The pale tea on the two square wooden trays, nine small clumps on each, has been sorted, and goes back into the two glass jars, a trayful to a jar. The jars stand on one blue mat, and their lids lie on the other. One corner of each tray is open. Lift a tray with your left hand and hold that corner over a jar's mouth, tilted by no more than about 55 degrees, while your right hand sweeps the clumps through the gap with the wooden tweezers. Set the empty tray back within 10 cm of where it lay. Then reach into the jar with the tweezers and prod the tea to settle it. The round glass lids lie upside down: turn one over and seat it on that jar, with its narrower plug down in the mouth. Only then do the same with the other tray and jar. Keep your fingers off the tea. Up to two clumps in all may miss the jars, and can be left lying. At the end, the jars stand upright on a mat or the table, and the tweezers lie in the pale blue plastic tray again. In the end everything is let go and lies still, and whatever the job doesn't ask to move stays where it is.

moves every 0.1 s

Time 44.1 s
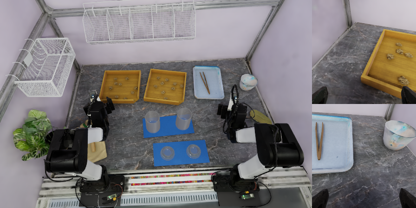C558 R592705377523538589597485481092 L413698379463533587592502538091

R497500506498499501500 L499500505498502500495
R494500511496497501500 L498501510496503499495
R488498525492494503485 L497501522493507499486
R482496536489492504485 L496500532490511498488
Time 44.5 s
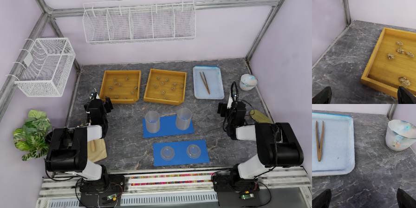C558 R591704381522542588597486483081 L412698382466537586593503536079

R482499532489492504493 L497501528490511498493
R478506529486491505487 L500505527488513498485
R476512527482490505487 L501510528486514498486
R476510529483490505493 L501511529486514498493
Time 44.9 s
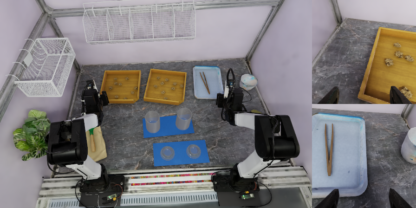C558 R587703391515550585599487491065 L410698391474545585596503528062

R474506532483489506487 L500509530485515497486
R473508530482489506487 L501509528485516497486
R474509528482489506493 L500509527486515497493
R475510522483490505489 L501510522486514497488
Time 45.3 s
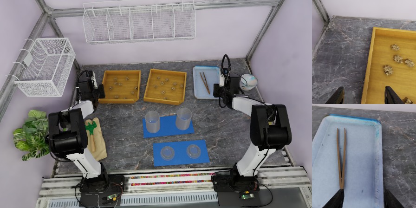C558 R581702404504561579600492501052 L408698402485555582599503516049

R478510515485491505489 L502511516487512497488
R481510512486492504494 L503510513489511498493
R483508509488493503500 L502508510491509498500
R484506508490494503500 L501507509493508498500
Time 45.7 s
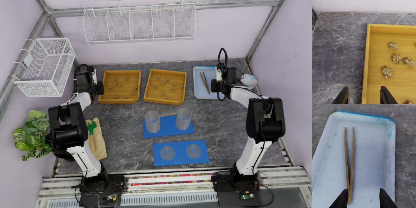C558 R577703410497570572600496508041 L408700407493564577600502507037

R486505506492495502500 L500505508494506498500
R487504506494495502500 L499503507495505499495
R488503506494495502500 L500502507496505499495
R488502507495495502500 L499502508497505499500
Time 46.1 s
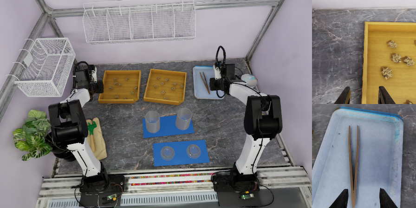C558 R575704413494574567599498511041 L408701409497568573600502502033

R488501508495495502500 L499502509497505499500
R489501505496496501500 L498502507497504499500
R490502503497497501500 L499501504498503499500
R491502500498497501500 L499500502
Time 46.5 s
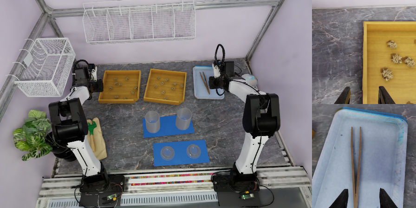C558 R574704414492575565599499512041 L408702411499570572600501500033

R492502501498497501500 L499500502
R493501502 L499499503
R493500502 L499498504
R494500502 L499499504
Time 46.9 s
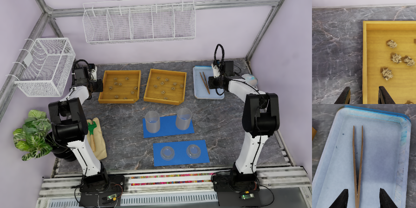C558 R573704414491576564599500513041 L408702411500570571600501499033

R496500501 L499500502
R498500501 L500500501
hold
hold
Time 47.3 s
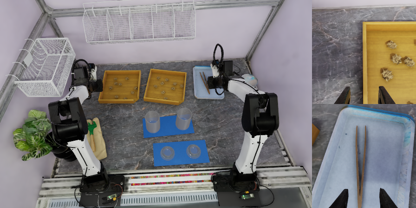C558 R572705414490577564599501515041 L407702411501570571600500498033

hold
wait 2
R499504503503500500500 L500504504497500500500
R498507507505500500500 L501507507494500500500
R495517513510500501500 L502516514488499500500
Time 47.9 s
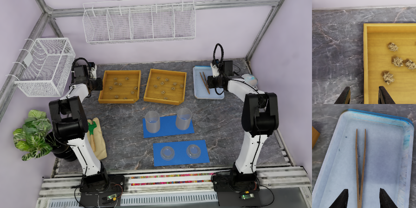C558 R572704416490574566599500515041 L407702414501572570600500498033

R492527516513500502500 L503524516484499501500
R493526512511501502500 L503523509485499501500
R494519513511501502500 L505527501486499501500
R496508514511501502500 L506526497487499501500
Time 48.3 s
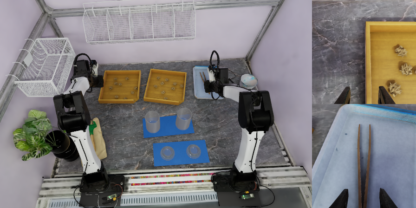C558 R570714418489571570599500517041 L406707419502578562600499498033

R498504513511502502500 L504522501490499502500
R499507508507502502500 L503519501493499502500
R499510503504502502500 L503517498495499502500
R499509501502502502500 L503514498497499502500
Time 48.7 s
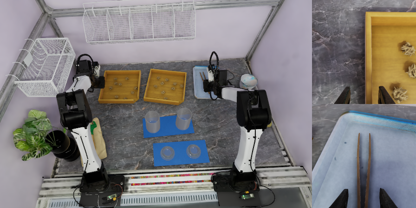C558 R569715422488565575599499516041 L406713420502583556600499499033

R500508500 L503512500
R500508499 L503510501
R500509498 L503511502
R500509498 L502511503
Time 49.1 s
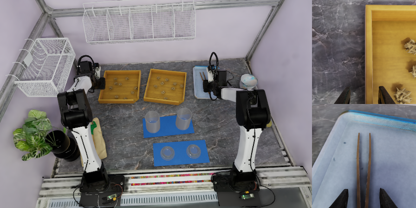C558 R569717423488564576599499516041 L406716420502583555600499499033

R500508498 L502509504
R500507497 L503507503
R500506497 L503504503
R500505497 L502502502
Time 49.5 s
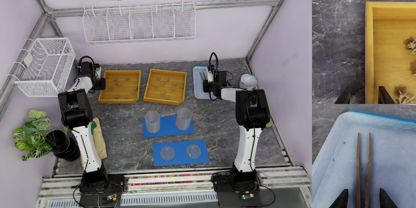C558 R569717423488564576599499516041 L406717421502584555600499499033

R500505497 L502502502
R500506497 L502502501
R500505497 L502503501
R500504498 L502503501
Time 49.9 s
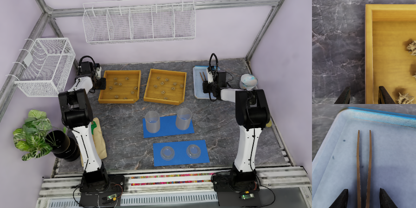C558 R569718422488564576599500516041 L407717421501583556600500499033

L502503500
L501504498
L500504498
L500504497
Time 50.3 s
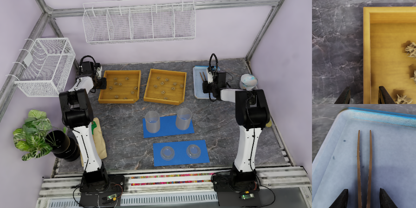C558 R568718422488564576599501515041 L407717422500583556600501498033

L500504497
L500503498
hold
hold
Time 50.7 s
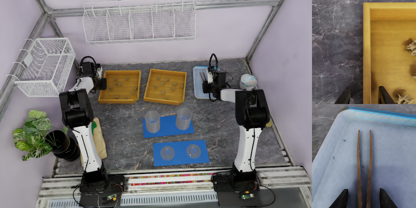C558 R568718422488564576599501515041 L407718421500583556600501499033

hold
hold
R501500499500500499460 L500500499500500500466
R501500499500500499460 L500500500500500500466
R500500500500500499484 L499500499500500500488
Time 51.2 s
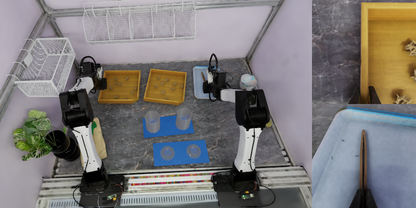C558 R569718422489564576599500514008 L408718421501583556600500499008

R499500499500499500493 L499500499500500500492
R499500499500499500493 L499500499500500500492
R499500499500499500493 L500500500500500500492
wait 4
R500495499 L501495498
R500489499 L501490497
R498475497 L503477494
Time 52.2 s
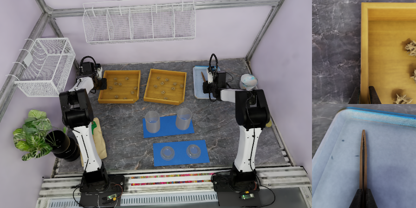C558 R569718422489564576599500514008 L408718421501583556600500499008

R497461496 L504465491
R491450489498499501493 L506458488
R486441485499499502493 L508452487501501500492
R484439486500499503493 L510449490504502500492
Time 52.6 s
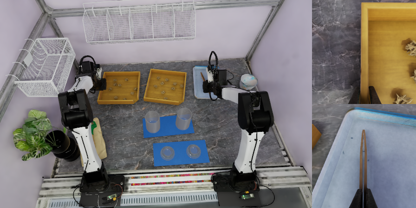C558 R566711417487568573599501516008 L408716417499586551600501500008

R482442483500499504493 L512448493506503500492
R482448480499500504493 L514448496508503499492
R481451476498501505493 L514448497509504499492
R486458481499501504493 L512453499509503499492
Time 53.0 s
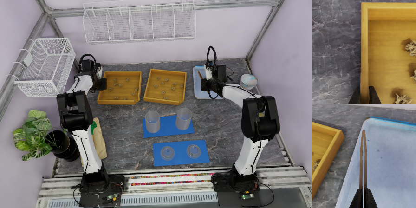C558 R559700411484569570598504519008 L410711414500586550600501499008

R487458480498502504493 L512453499510503499492
R487459478497502504493 L513452499510503499492
R484454474497502505493 L514450498510504499492
R487454481500502504493 L513450502511503499492
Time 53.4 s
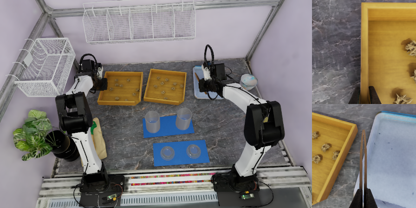C558 R554694403480573565598508521008 L413707411500586551600501497008

R487450482501503504493 L513450501511504498492
R487451480500503504493 L513451499510503498492
R484450476498503504493 L514451497510504498492
R489455480499503504493 L514453498510504498492
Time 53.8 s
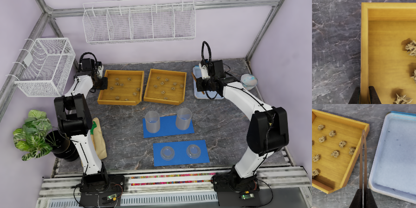C558 R547685396478575562597511522008 L414703410501585553600502496008

R490454480500503504493 L515453498510504498492
R490455477499503504493 L515452498510504498492
R486452473498503504493 L516451496510504498492
R488455478499502504493 L515454497510504498492
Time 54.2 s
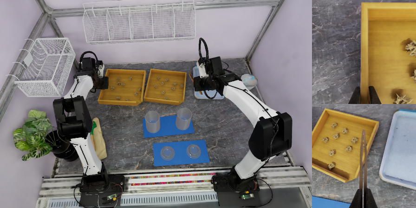C558 R543678391475577559597514522008 L417700408501584554600502494008

R490454477499503504493 L515453497510504497492
R491456474498503504493 L514454496510504497492
R487453470498503504493 L516453495510504497492
R490458474499503504493 L515455496509504497492
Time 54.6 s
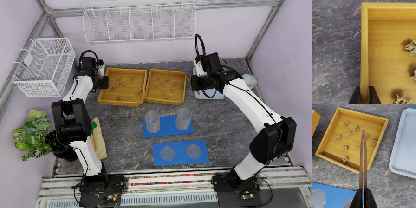C558 R536668383472578555596518523008 L419695405502584555600502493008

R490457474499503504493 L517454496510504497492
R490459472498504504493 L517453495510504497492
R485457469497503504493 L517452494510504497492
R491465476498503504493 L515455496510504497492
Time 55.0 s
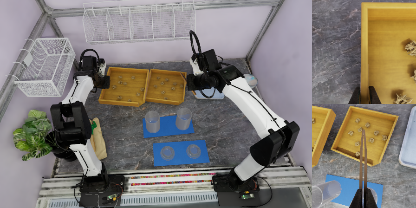C558 R529660376469579552595522524008 L422691404503583556600502491008

R489472476496503504493 L515457496510504497492
R485480474494503505493 L516459495510504497492
R478481472494502505493 L518460494510505496492
R472486472493502506493 L519459495510505496492
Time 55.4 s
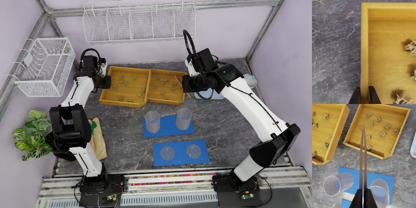C558 R522655368465581548593527524008 L424688401504582557599503489008

R471492474491502506493 L519459496511505496492
R471496477491503506493 L520460497511506496492
R469497478490502507493 L521462497511506496492
R468496477490502507493 L521461498512507496492
